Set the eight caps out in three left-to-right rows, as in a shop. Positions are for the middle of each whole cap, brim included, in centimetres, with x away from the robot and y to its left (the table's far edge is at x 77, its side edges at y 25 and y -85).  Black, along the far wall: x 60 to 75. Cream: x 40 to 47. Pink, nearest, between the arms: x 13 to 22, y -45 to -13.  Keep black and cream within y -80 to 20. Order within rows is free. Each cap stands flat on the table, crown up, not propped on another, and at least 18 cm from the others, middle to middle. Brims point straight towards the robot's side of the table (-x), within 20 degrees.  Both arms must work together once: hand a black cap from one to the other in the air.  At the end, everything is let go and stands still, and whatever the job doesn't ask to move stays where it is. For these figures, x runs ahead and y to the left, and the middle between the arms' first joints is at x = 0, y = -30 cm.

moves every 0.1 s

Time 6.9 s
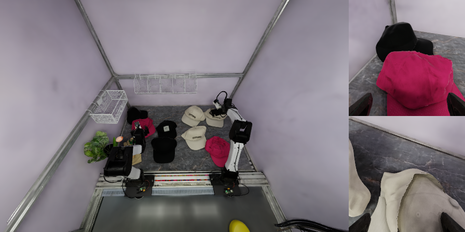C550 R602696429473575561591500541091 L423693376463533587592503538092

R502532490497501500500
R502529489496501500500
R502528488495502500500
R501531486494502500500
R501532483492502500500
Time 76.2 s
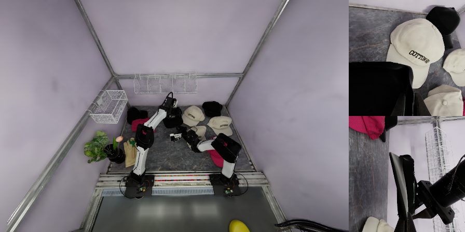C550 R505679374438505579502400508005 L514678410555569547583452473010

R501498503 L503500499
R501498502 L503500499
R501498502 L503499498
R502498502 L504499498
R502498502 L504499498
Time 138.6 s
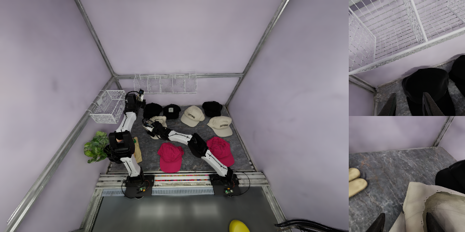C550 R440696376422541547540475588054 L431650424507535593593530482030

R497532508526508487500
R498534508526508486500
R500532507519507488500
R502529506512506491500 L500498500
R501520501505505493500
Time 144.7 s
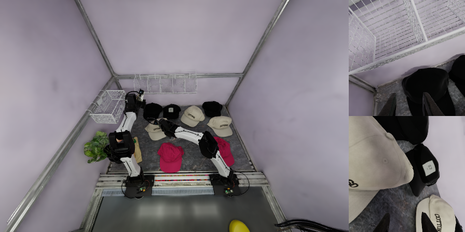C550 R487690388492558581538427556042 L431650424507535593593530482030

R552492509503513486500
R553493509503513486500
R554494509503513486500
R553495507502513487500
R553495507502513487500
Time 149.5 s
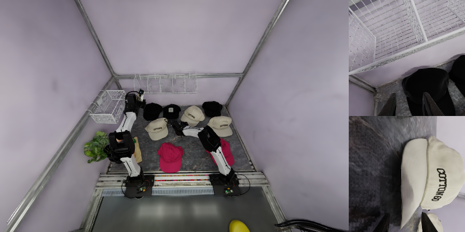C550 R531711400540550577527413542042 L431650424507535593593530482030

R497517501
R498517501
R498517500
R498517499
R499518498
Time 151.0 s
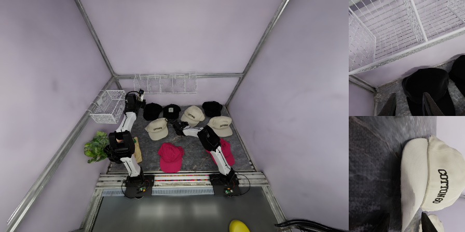C550 R533712402541549577527413541041 L431650424507535593593530482030

R507500518497499501500
R503500516498498502500
R497500512499497502500
R494500509499497502500
R493499508500497503460
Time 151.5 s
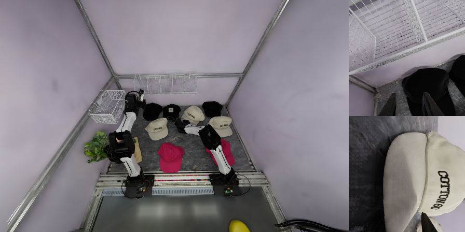C550 R536712406542550575526414543031 L431650424507535593593530482030

R493499507500498503460
R493498506501498503481
R493510498494495501487
R493516496492494502489
R492517495491494502489
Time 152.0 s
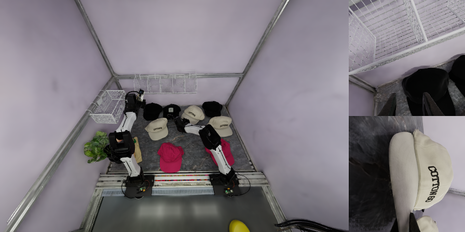C550 R537707409545544578528410534012 L431650424507535593593530482030

R492517495491494502489
R492507496497494499490
R492497496503494496490
R492487496508494493490
R494478496512495492490
R492470497514495491492
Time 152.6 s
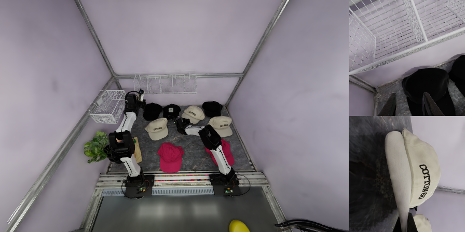C550 R538703409548531582521405524006 L431650424507535593593530482030

R489466497515495490494
R487474497510495493500
R486474498509496496500
R489475500508498500500
R492477501508500503497
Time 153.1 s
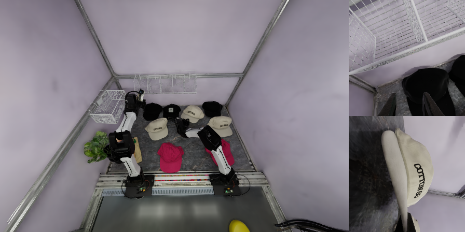C550 R537702408545523586509403521004 L431650424507535593593530482030

R494478501508501504497
R494479500508501504497
R495480500507501504497
R496483500506501504497
R498486500504501503497
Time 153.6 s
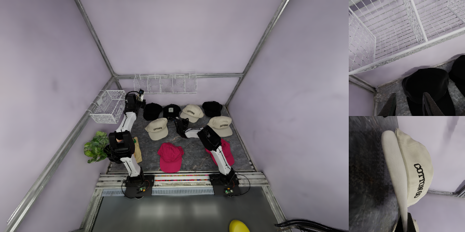C550 R535699408545520587511402517004 L431650424507535593593530482030

R500488501503501503497
R501489501502501502497
R500490501
R500493501
R500497501
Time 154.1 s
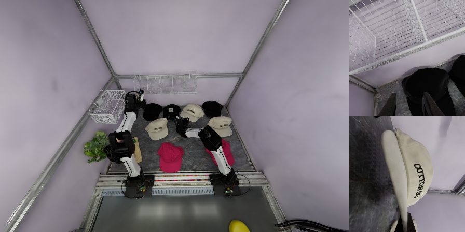C550 R535696408545519587512402515004 L431650424507535593593530482030

hold
hold
hold
hold
hold
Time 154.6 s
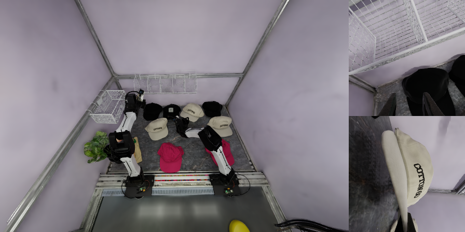C550 R535696408545518587513402514004 L431650424507535593593530482030

R500502500
R500502500
hold
hold
hold
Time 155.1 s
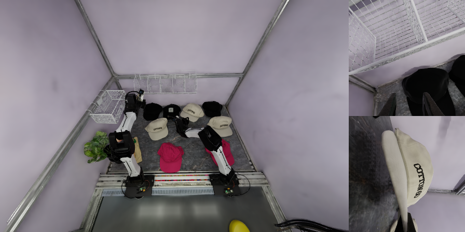C550 R535696408545519587513402514004 L431650424507535593593530482030

R499493492501496501497
R498485483501492502497
R495479470502486503497
R489474464503481504497
R486479471504482504497
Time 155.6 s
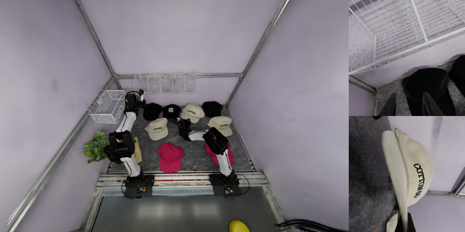C550 R536690399536519591513402515004 L431650424507535593593530482030

R487487469503481503497
R491496466502480501497
R494501466501481500497
R492503465501480500497
R491504465501479501497
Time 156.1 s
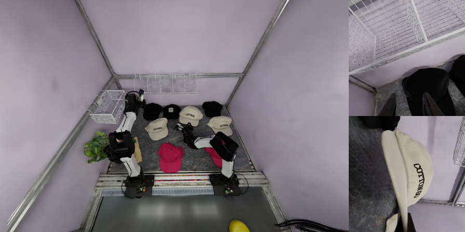C550 R536689386517519597511402518004 L431650424507535593593530482030

R492507467500481500497
R493512467499481500497
R493516466499480500497
R494514473500484500497
R493515479500486500497
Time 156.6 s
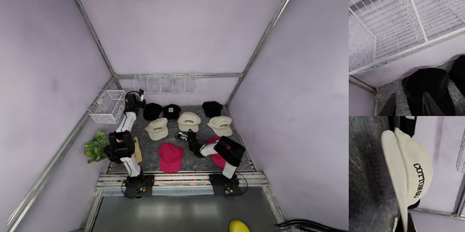C550 R536695373499523597505403523004 L431650424507535593593530482030

R492514485501488501497
R494516488501491501497
R495518491500493500497
R494518494500494499497
R496518494500495499497
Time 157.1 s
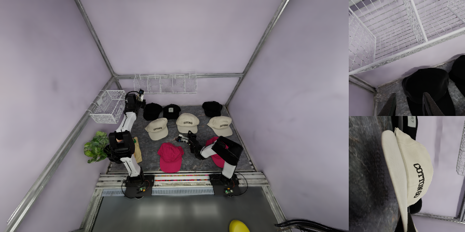C550 R535697371493522597507403522004 L431650424507535593593530482030

R497518494500496498497
R497517494500496498497
R498521493491496497533
R499525492483496497533
R499530491476496496522
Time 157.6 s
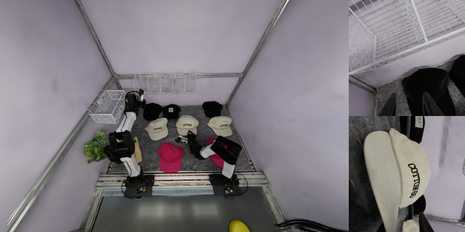C550 R535701370492528596506404528035 L431650424507535593593530482030

R499531492472497496500
R500538490469497495500
R506545488466497493500
R509542480473497493500
R510533474480497494500
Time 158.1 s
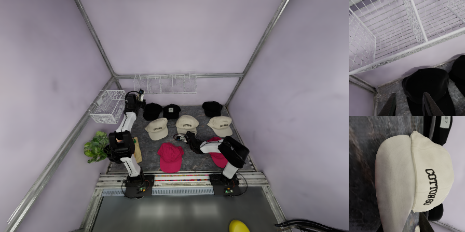C550 R534706370492552585504415553036 L431650424507535593593530482030

R509520464487498496500
R509511461491498497500
R507509462493498497500
R511501460494499496500
R515496456495501495500
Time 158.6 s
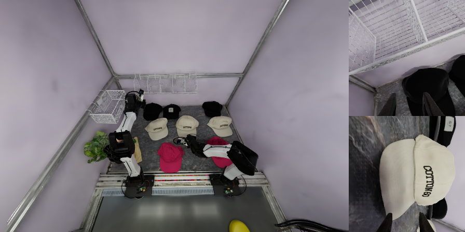C550 R533702359489556582504418557036 L431650424507535593593530482030

R515501463495501494500
R515510477495501494500
R516522488494502492500
R515525491494501492500
R512523492495501493500
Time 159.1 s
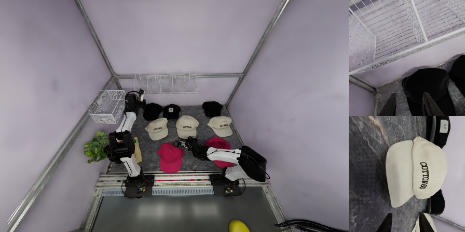C550 R534698353488556582505418557036 L431650424507535593593530482030

R512522493495500493500
R509519494496500494500
R506513496497500496500
R502506498
hold
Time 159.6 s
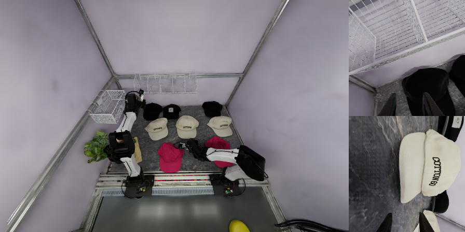C550 R537703351492560580500420560036 L431650424507535593593530482030

hold
hold
R504498500495499501500
R510496501491499501500
R518491500484499503540
R520483499480498506540
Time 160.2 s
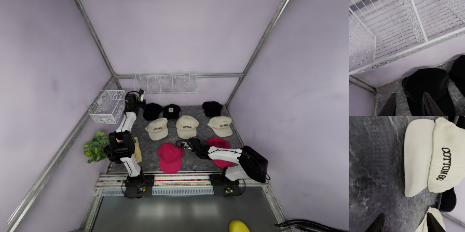C550 R543703352495568573502426568065 L431650424507535593593530482030

R520478496477497508536
R521480491474495507516
R524485484472493506508
R526487480471491506500
R527485476471491507500
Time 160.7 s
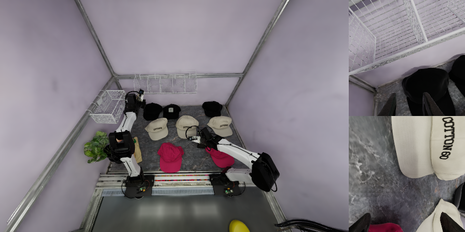C550 R556696353491585552511449585090 L431650424507535593593530482030

R526483474471490508500
R525481472471490509500
R525480470471490510500
R525483467471490511500
R525485465470490511500
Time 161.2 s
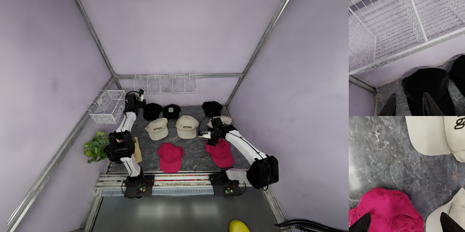C550 R572689349483596523514479597090 L431650424507535593593530482030

R525486462470490512500
R524484462471490513500
R512486468479490512500
R508489467481491512500
R507491469484492512500
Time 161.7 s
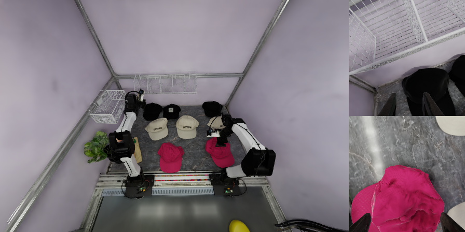C550 R583687341475597496512507599090 L431650424507535593593530482030

R508491472484494512500
R509491477487495510500
R502494480490495509500
R497497483493495508500
R495499486495496508500
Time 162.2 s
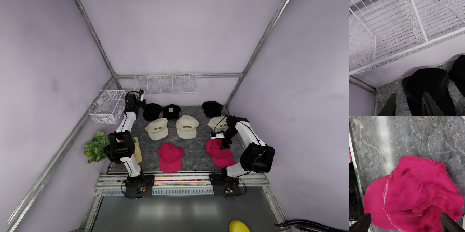C550 R589688337471595485509518598090 L431650424507535593593530482030

R495501486494497508500
R495503486494498508500
R495504486494499507500
R494503487495499507500
R494500490496499506500
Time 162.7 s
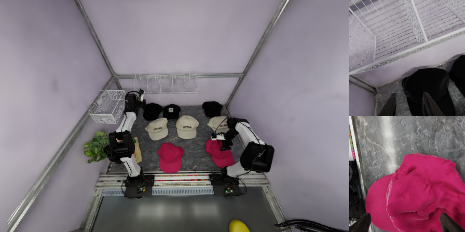C550 R590690334470593481508522597090 L431650424507535593593530482030

R493498493497499506500
R493497494498499506500
R493496493498499506500
R493496493497499506500
R492496493497499506500
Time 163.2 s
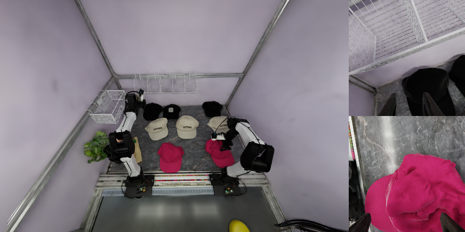C550 R590691335469593481507522597090 L431650424507535593593530482031

R493496493497499505500
R495497493497499504500
R497498494498500503500
R498499496
R499500498
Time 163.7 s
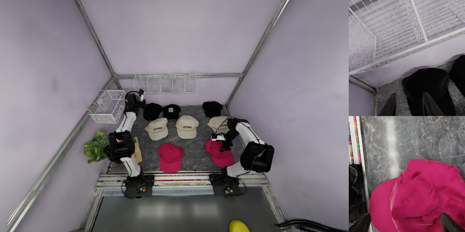C550 R588690333465591479506525597090 L431650424507535593593530482031

hold
hold
hold
R500511500
R500522500
R500531502
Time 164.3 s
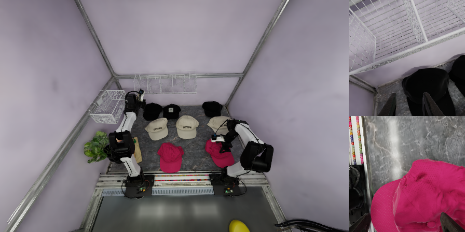C550 R587693330464590476505528596090 L431650424507535593593530482031

R501534507503499499500
R502535511504499498500
R502536512505499498500
R502525510506499498500
R503514507506500498500
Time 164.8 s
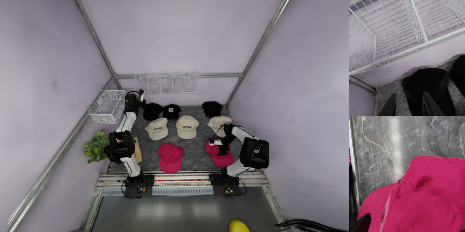C550 R587705329464590474505530595090 L431650424507535593593530482031

R503505508506500498460
R502502508505499498460
R502501507505499498460
R502501508505499498460
R503501508505500498460
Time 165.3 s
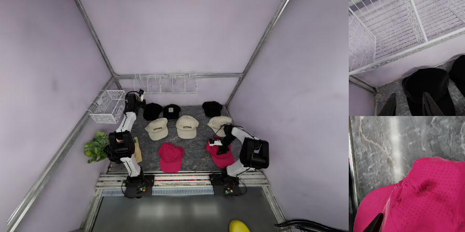C550 R587706329464590474505530595059 L431650424507535593593530482031

R502501509505499498460
R503501508505500498460
R500486514503500499490
R497471519500500499490
R494456524497500499490
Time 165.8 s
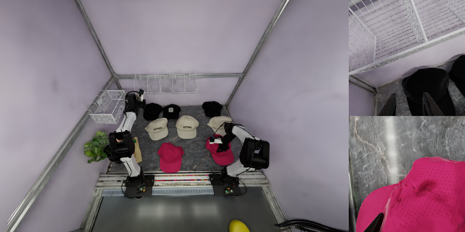C550 R588701335465592480505523597057 L431650424507535593593530482031

R489449516490500500490
R490465497485501501490
R492481484484502502490
R495492478486502502490
R496495483488502501490
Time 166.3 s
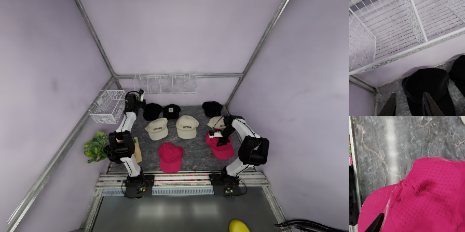C550 R586692340466591477504525597056 L431650424507535593593530482031

R496496487490502501490
R497496488491502501490
R497496490493501501490
R497496494496501501490
R498496497
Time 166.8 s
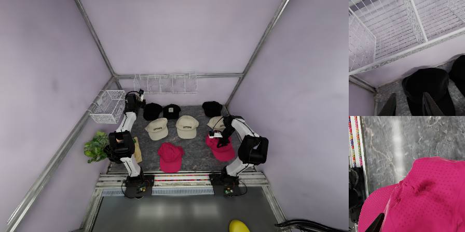C550 R585691337465589471505533594055 L431650424507535593593530482031

R498497500
R499499500
hold
hold
hold
R488502500500504500490
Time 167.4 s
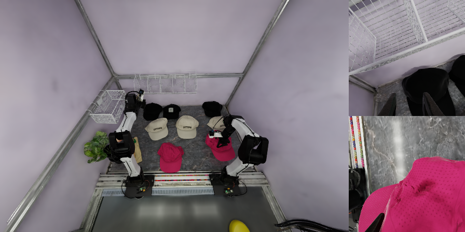C550 R585691337464589471506533594055 L431650424507535593593530482031

R476502499499508499490
R463504499499512499490
R457504499500516499490
R462502501501518500490
R461502503502520500490
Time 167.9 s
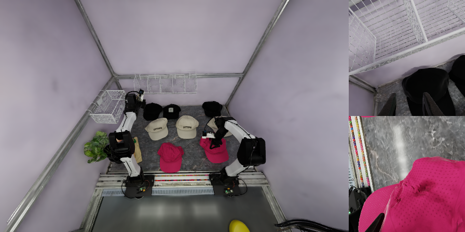C550 R570692334463588470516538591055 L431650424507535593593530482031

R460503505502521500490
R464503505502518500490
R462502506502519501490
R460502507502521501490
R465502507503518501490
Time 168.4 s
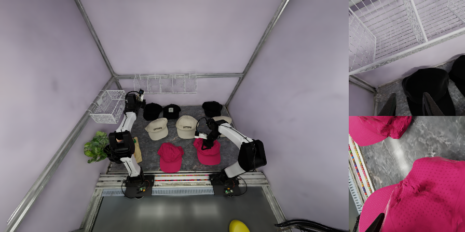C550 R555693332460588474533540586055 L431650424507535593593530482031

R463502508503519502490
R461503509503520502490
R465503509503518502490
R462505510504518503490
R460507513504520504490
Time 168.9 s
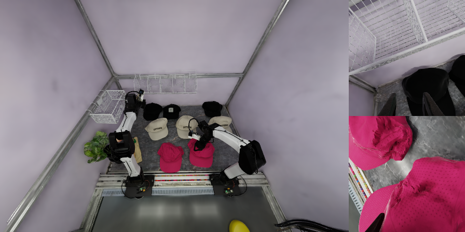C550 R542696331458589479549541577055 L431650424507535593593530482031

R464513513505517504490
R471517514505514504490
R483518517506511503490
R490518517506507503490
R493516516507504502490
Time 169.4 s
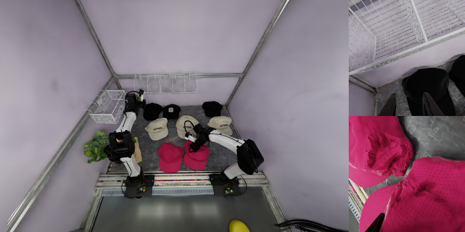C550 R535702330456588483558543570055 L431650424507535593593530482031

R494514514507503502490
R495513513507502502490
R496512512507501502490
R496513512507501502528
R497515512506501501528
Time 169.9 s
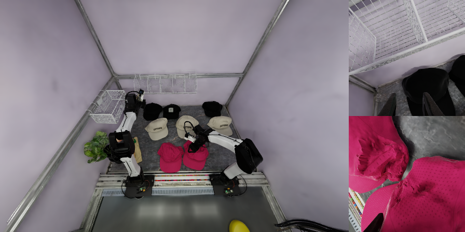C550 R534706331454588485558542569070 L431650424507535593593530482031

R499511510505501501524
R500503511506500501500
R500495512507500502500
R501492512507500502500
R500482512507500502500
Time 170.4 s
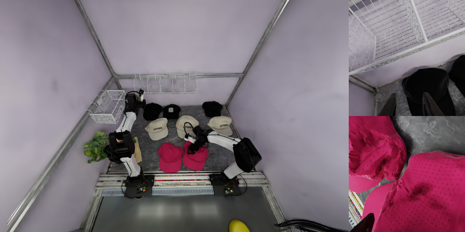C550 R535707330456588483559543568082 L431650424507535593593530482031

R499473512508500502500
R500454515509500503500
R503440515509500503500
R505453513508500502500
R506473509506500501500
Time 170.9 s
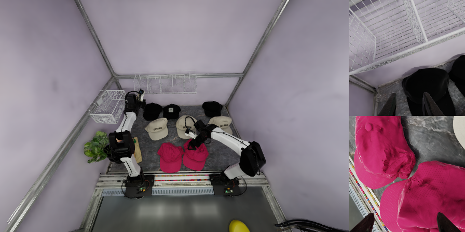C550 R534692333453587487558542570082 L431650424507535593593530482031

R506493504504499499500
R504499505504499499500
R502498510506500501500
R500497512507500501500
R500497512507500502500
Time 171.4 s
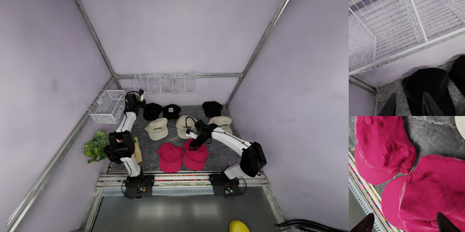C550 R536691332455588485559542569082 L431650424507535593593530482031

R499497510506500501500
R499497507505500501500
R499498504503500501500
R500498502
hold
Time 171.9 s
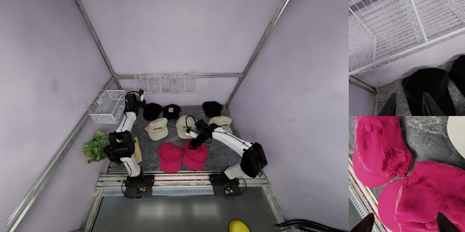C550 R536691334454588489558539571082 L431650424507535593593530482031

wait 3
R500493499 L501500496
R500486499 L501500492
R500478499500500500509 L501500489500500500540
R500474499500500500509 L501500486500500500540
R501475497499500500505 L501497486501500500540
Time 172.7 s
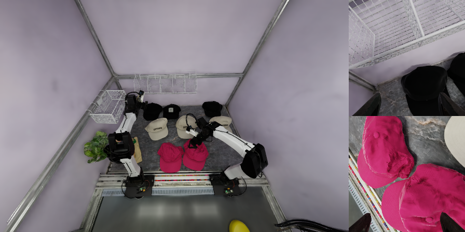C550 R535684335453588491557539572090 L432651421507536593593530481074

R502480495 L500496487501499500521
R503484495497500498500 L500497490501500500512
R503490495497500498500 L500499493
R502491496 L499500494
R502493496 L499501493
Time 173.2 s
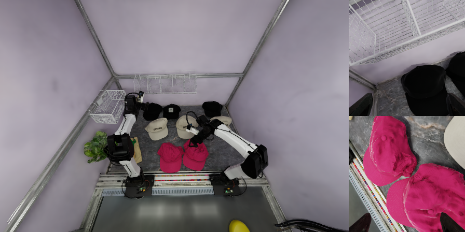C550 R535679335453588490558539572090 L432650419507536593593530481090

R502491497 L500500492
R501490498 L500499491
R501490498 L499498492
R501493497 L499498493
R501497497 L499499495
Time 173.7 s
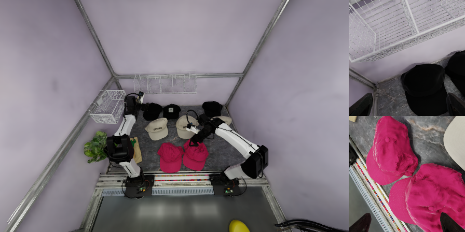C550 R535676335453588490558539572090 L432650417507536593593530481090

R501499497 L499500496
R501500498 L499500497
L499501497
L499500497
L499499498
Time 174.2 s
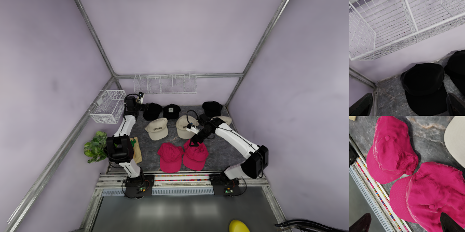C550 R536675334453588490558539572090 L432650416507536593593530482090

L499498499
hold
hold
hold
hold
hold
